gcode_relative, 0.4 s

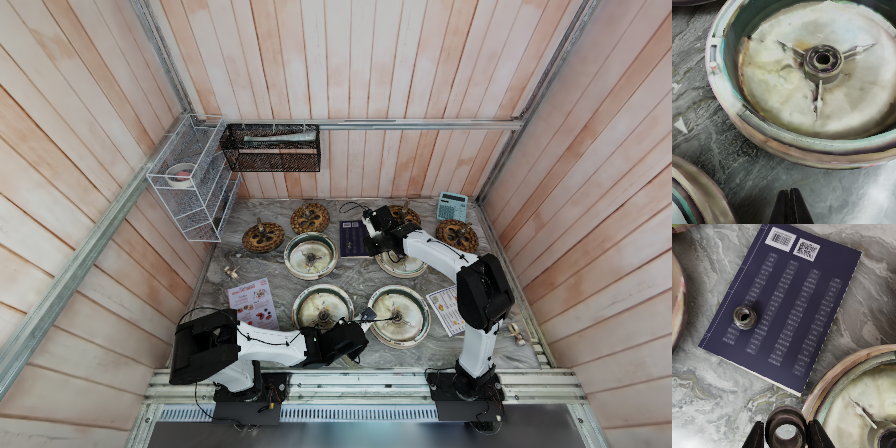R 422 -69 112, 50 20 -84, 40 -92 1, 23. L 143 -18 58, 50 -55 -66, -78 -62 -7, 0. Camera -138 49 907, 64 1 -77, 0 -100 -2

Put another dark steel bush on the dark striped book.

T1 G91 G1 X43.1 Y9.1 Z-15.0 A-0.2 B0.0 C0.0 S0.0
T2 G91 G1 X18.2 Y17.3 Z7.3 A1.7 B1.7 C0.5 S0.0
